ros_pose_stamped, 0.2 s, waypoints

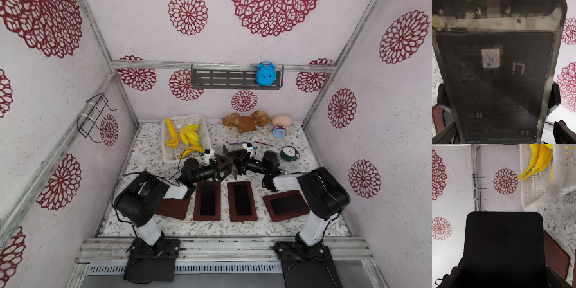R 340 -4 190, 28 96 -2, -2 -2 -100, 73. L 301 -3 197, 34 -94 1, 1 1 100, 91. Camera -135 67 876, 64 -1 -77, 1 -100 2
right_pose: {position: {x: 0.3403, y: -0.0041, z: 0.1898}, orientation: {x: -0.707, y: 0.108, z: -0.094, w: 0.693}}
right_gripper: {position: 0.0732}
left_pose: {position: {x: 0.3006, y: -0.0026, z: 0.1971}, orientation: {x: 0.693, y: 0.127, z: 0.118, w: 0.700}}
left_gripper: {position: 0.0913}

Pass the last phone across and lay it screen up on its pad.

right_pose: {position: {x: 0.3404, y: -0.0040, z: 0.1902}, orientation: {x: -0.706, y: 0.105, z: -0.095, w: 0.694}}
right_gripper: {position: 0.0323}
left_pose: {position: {x: 0.2968, y: 0.0066, z: 0.1941}, orientation: {x: 0.697, y: 0.132, z: 0.114, w: 0.695}}
left_gripper: {position: 0.0918}
